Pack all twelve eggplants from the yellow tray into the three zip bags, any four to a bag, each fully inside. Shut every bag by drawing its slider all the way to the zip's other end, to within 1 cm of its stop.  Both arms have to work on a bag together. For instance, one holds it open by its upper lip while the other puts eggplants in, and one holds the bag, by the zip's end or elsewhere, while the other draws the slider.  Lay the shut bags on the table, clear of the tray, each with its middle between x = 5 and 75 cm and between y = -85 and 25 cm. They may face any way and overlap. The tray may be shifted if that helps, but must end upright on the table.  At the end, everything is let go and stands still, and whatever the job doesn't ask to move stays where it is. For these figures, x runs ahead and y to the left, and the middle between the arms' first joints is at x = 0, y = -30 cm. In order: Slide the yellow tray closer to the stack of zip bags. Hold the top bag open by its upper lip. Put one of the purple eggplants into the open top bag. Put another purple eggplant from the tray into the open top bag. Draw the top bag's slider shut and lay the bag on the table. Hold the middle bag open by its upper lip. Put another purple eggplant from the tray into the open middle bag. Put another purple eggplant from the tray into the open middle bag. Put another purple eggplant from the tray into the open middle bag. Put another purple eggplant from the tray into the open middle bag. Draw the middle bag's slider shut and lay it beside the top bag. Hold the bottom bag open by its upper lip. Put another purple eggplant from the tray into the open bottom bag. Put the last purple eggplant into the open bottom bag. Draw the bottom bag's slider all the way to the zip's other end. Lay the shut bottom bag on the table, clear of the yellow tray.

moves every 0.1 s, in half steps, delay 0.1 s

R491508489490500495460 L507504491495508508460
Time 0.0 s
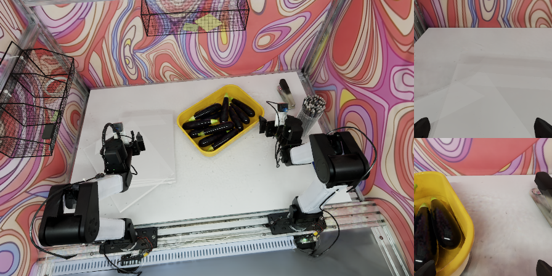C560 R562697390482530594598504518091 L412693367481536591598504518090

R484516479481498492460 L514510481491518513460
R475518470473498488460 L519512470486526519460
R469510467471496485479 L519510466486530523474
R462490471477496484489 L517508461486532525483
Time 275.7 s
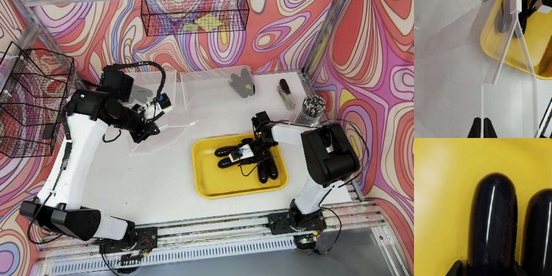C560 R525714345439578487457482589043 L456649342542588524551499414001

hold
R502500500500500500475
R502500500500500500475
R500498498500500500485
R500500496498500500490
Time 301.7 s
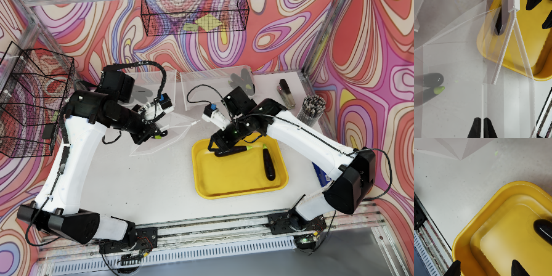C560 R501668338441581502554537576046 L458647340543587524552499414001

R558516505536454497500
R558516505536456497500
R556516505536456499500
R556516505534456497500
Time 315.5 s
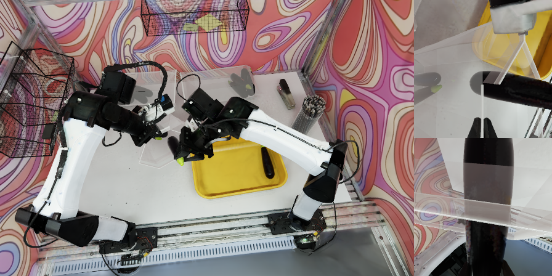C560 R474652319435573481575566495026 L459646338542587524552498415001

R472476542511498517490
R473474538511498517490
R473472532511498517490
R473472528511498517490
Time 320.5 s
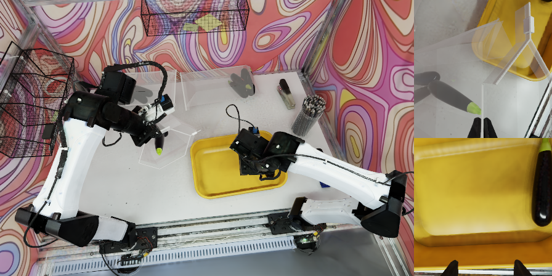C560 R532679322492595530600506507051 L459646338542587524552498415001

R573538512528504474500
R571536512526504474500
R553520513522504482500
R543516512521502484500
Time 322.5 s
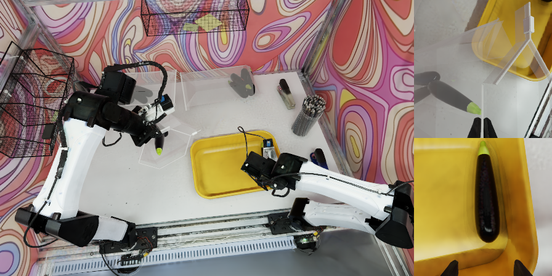C560 R552692324515587547598481503051 L459646338542587524552498415001

R506500501
R504500498
hold
hold
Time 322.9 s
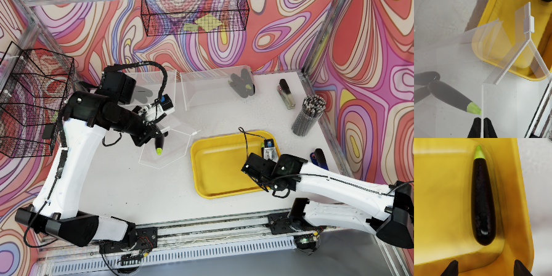C560 R552692324516585549598480502051 L459646338542587524552498415001

hold
hold
R496520520502490502500 L498498500
R493538539506482505500 L498496500
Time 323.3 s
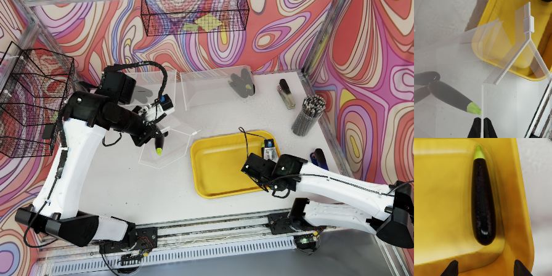C560 R552692324516585550598480502051 L459646338542587524552498415001

R497558552506480505500 L498494500
R493558554505480507500 L500492498
R480542542505482508500 L500490498
R475534536505484510500 L500488498
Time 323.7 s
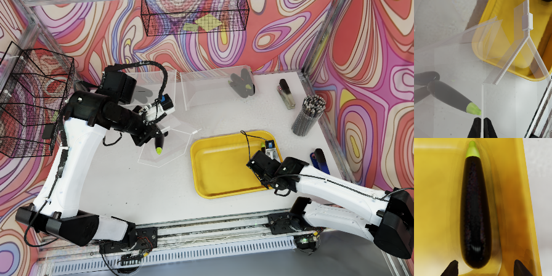C560 R557701329517584551597478504051 L459646338542587524552498415001

R473532532503488508500 L498490496
R480536526501492506500 L498492496
R482526521499494506500 L499492494
R482522519499494508500 L499492494
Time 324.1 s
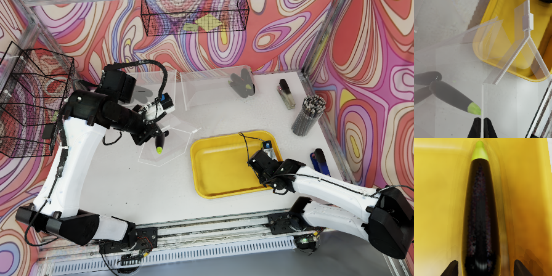C560 R556707332515584552597478508051 L459645338543587524552498415001

R484518519499496508500 L498492496
R487522513497496506500 L498496496
R489524511498496504500
R489522511498496504500 L498498498
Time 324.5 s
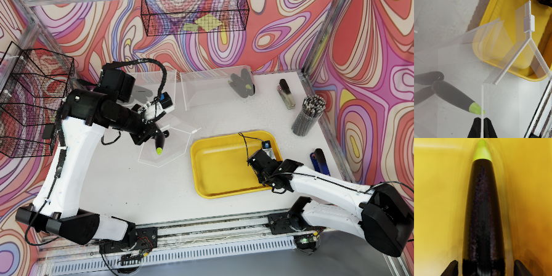C560 R556710334514584552597478508051 L459644338543587525552498415001

R489522511498496504500
R493522509496496504500
R493518505496496504500
R494512503496496504500
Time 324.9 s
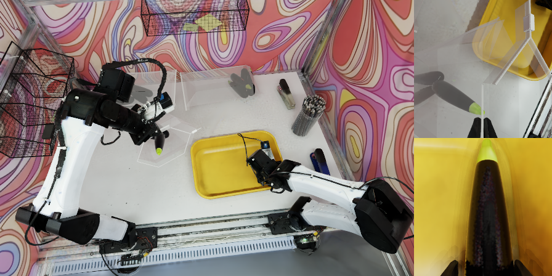C560 R556712335514584553597478508051 L459644337542587524552498415001

R492508503496496504500
R492508503496496504500
R492508503498496504500
R492506501
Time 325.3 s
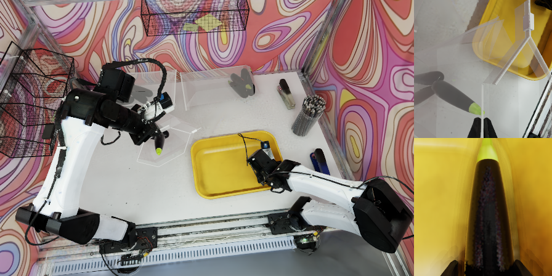C560 R556713335514584552597479508051 L459644337542587524552498415001

R492504501
R494502501
R496502502
R496500502
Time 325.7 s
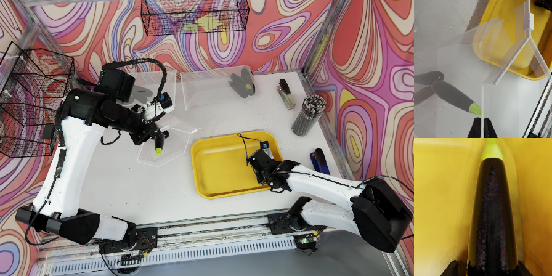C560 R555713335513585552597480509051 L459644337542587524552498415001

hold
hold
hold
hold
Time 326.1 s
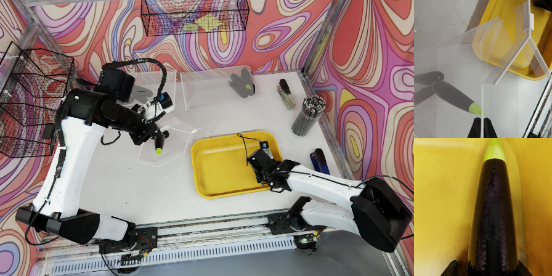C560 R555713335512585552598480510051 L459644337542587524552498415001

R500500500500502500470
R500500500500502500470
R500500500500502500484
R502498500500502500488
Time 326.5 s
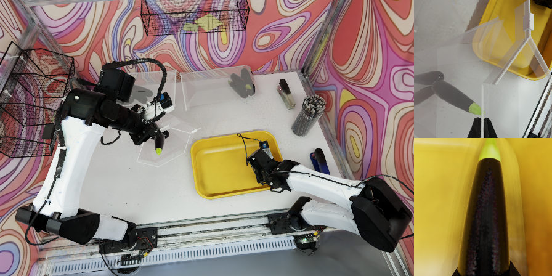C560 R555713335512585552598480510034 L459644337542587524552498415001

R502498500500502500488
R502498500500502500488
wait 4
R509480489494500495490
R516462477489502493490
R507430470486504501490
R492406471487506511490
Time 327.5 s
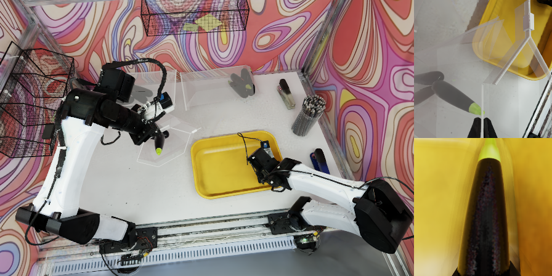C560 R556710334514586549597479509034 L459644337542587524552498415001

R471394465486508521490
R458396454484508525490
R443404445480508526490
R439408440479508528490
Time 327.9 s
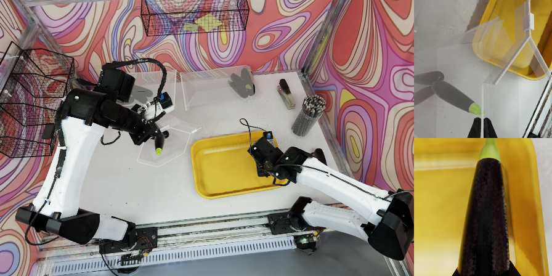C560 R549692331505589546599491506034 L459644337542587524552498415001

R433410440479508528490
R431412440479508528490
R427414441477508528490
R425414443477506530490
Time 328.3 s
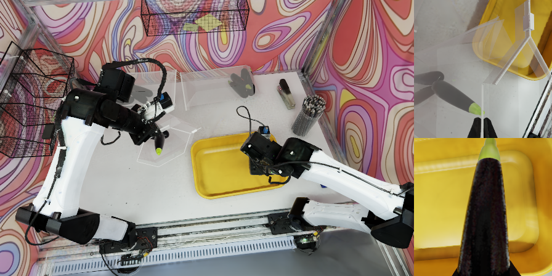C560 R537675324491591540600507505034 L459644337542587524552498415001

R421414443477504530490
R419412441477502532490
R415412440477500532490
R415412442477500532490
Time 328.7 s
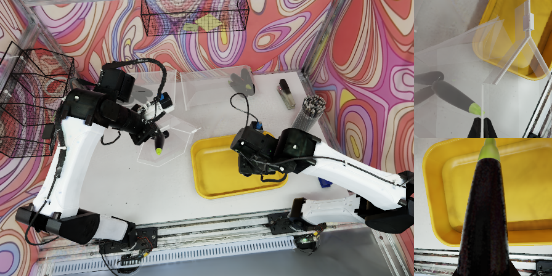C560 R523660317476592532597525503034 L459644337542587524552498415001

R413414444475498532490
R412416446475498532490
R410416446473496532490
R409416444473494532490
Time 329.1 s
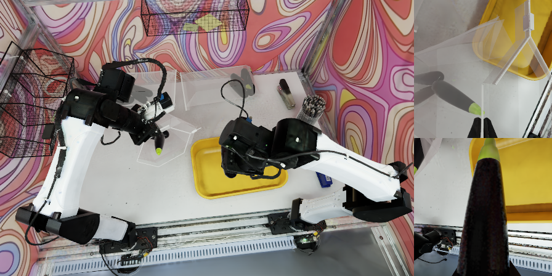C560 R508645309460589522591541501034 L459644337542587524552498415001

R402416447473492534490
R398418449475492534490
R401432461477490534490
R406444470481490532490
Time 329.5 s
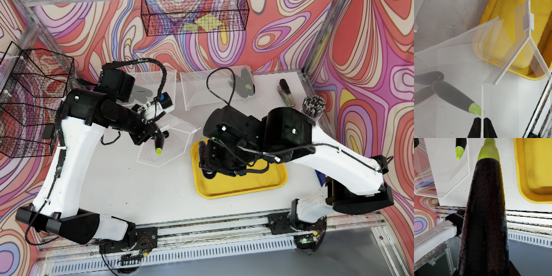C560 R493631303444582512583556496034 L459644337542587524552498415001

R412454478483490531490
R412478496487490531490
R415504513491490531490
R433514514494490526490
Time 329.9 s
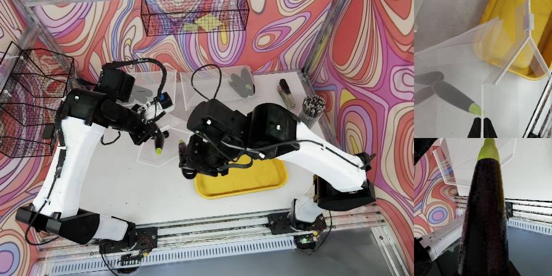C560 R482628301436577503577564493034 L459644337542587524552498415001

R448524526498492520490
R459520529504492520490
R465536535507492517490
R468536547507492515490
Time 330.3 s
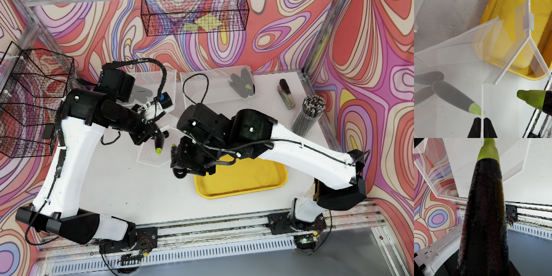C560 R475639306436577500576564490034 L459644337542587524552498415001

R467522555507490517490
R467512559509490517490
R468510541507490515490
R467518533505488510490
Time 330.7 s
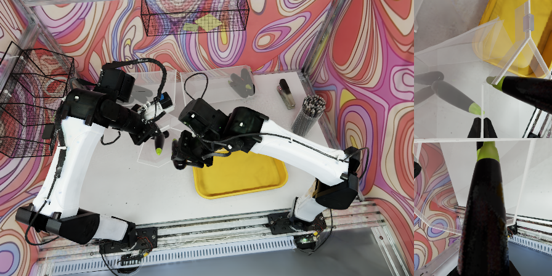C560 R474645315434575502575565488034 L459644337543587524552498415001

R469518529505488508490
R471516532505490508490
R473514530505492507490
R476512526505492507490
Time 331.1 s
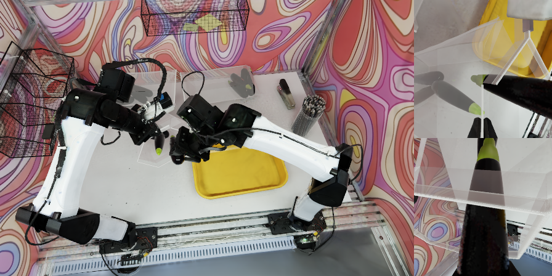C560 R472648320434575501575566489034 L459644337543587524552498415001

R478508520505490507490
R478504518505490508490
R480500518505492508490
R478500518505492508490
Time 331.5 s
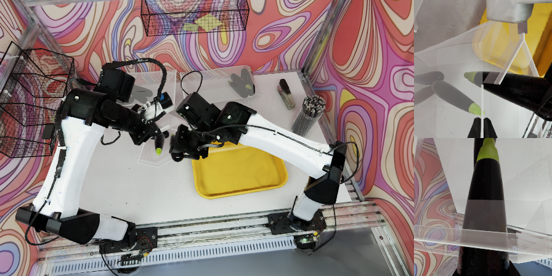C560 R471651323435576501575565489034 L459644337543587524552498415001

R478500518505492508490
R479498514505492508490
R481492508507492511490
R482488504507490511490
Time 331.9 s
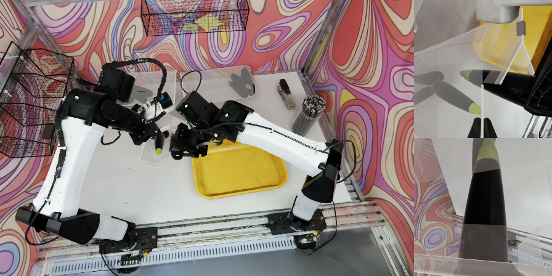C560 R470653325435576501576564488034 L459644337543587524552498415001

R482488502507490511490
R484490503505492508490
R484490503505492508490
R488492503505494507490
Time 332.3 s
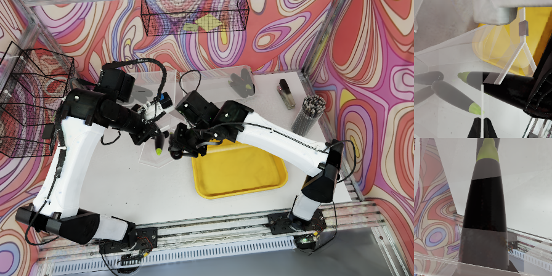C560 R470652325434575500575566490034 L459644337543587524552498415001

R490494503504496504490
R494498503
hold
hold
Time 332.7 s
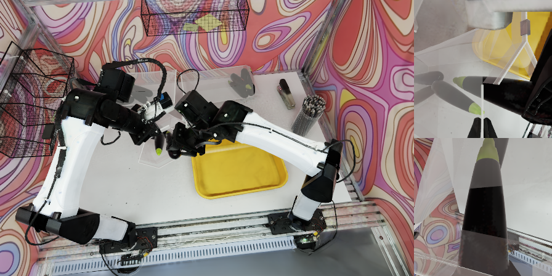C560 R468652326432574500574567493034 L459644337543587524552498415001

R500496500
R500496500
R500496500
R500496500
hold
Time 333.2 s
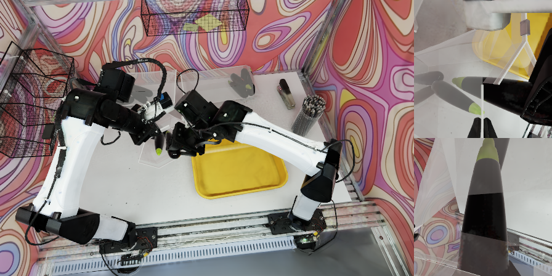C560 R468652326432574500573568493034 L459644337543587524552498415001

hold
hold
hold
R502500498500500500516
R502500500500500500516
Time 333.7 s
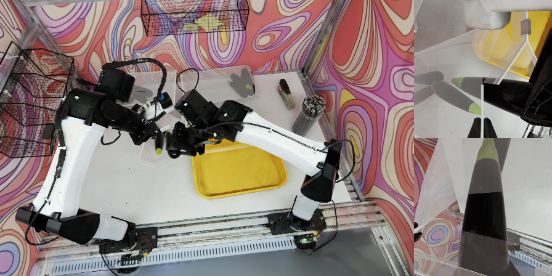C560 R468651326432573500573568493036 L459644337543587524552498415001

R502500500500500500511
hold
hold
hold
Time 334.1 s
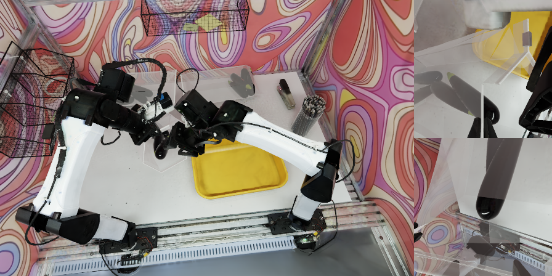C560 R468651326432573500573568493049 L459644337543587524552498415001

R513490491
R524480482502498498500
R534466475508492501500
R543452472514488503500
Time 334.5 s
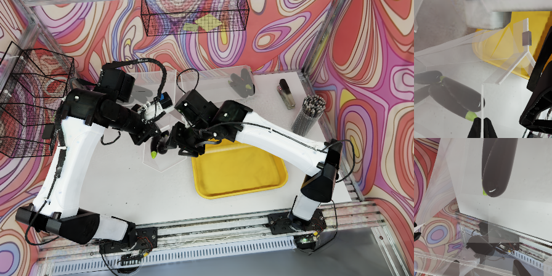C560 R468651325432574500574567493049 L459644337543587524552498415001

R542444476521482510500
R538446479527478512500
R531462485531474513500
R525476490533470511500
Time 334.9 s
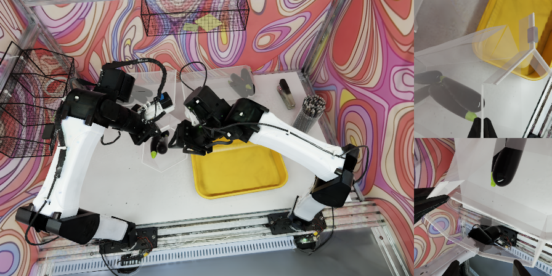C560 R473643323428570502570571505049 L459644337543587524552498415001

R520482496537466513500
R518478500541464516500
R520474502544462520500
R520466500546460522500
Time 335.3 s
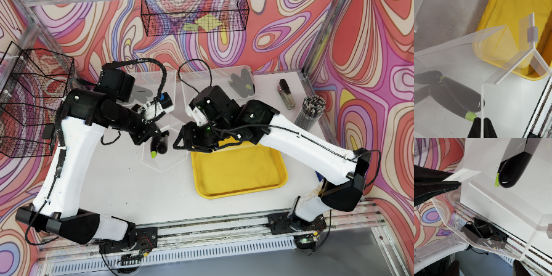C560 R477642323425566502564572526049 L459644337543587524552498415001

R520466502546460522500
R520466502548460522500
R518470500546458522500
R520474500546458522500
